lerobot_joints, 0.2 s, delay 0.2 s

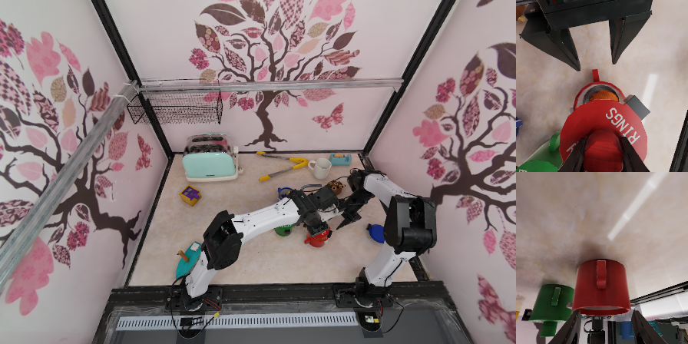R joints -4 102 71 -77 -25 55, 250 -249 89, -24 45 -86, -89 -46 1, 48. L joints -64 120 109 -53 5 8, 210 -160 144, 13 -43 -89, -96 -29 0, 28. Camera -139 68 879, 65 0 -76, -2 -100 -1
{"right_j1.pos": -3.5, "right_j2.pos": 101.9, "right_j3.pos": 71.1, "right_j4.pos": -76.9, "right_j5.pos": -25.5, "right_j6.pos": 54.6, "right_grip.pos": 50, "left_j1.pos": -64.2, "left_j2.pos": 119.8, "left_j3.pos": 108.7, "left_j4.pos": -52.5, "left_j5.pos": 5.1, "left_j6.pos": 7.9, "left_grip.pos": 29}

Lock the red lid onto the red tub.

{"right_j1.pos": -1.9, "right_j2.pos": 103.8, "right_j3.pos": 62.8, "right_j4.pos": -64.5, "right_j5.pos": -26.1, "right_j6.pos": 58.3, "right_grip.pos": 50, "left_j1.pos": -64.2, "left_j2.pos": 119.8, "left_j3.pos": 108.7, "left_j4.pos": -52.5, "left_j5.pos": 5.1, "left_j6.pos": 7.9, "left_grip.pos": 1}
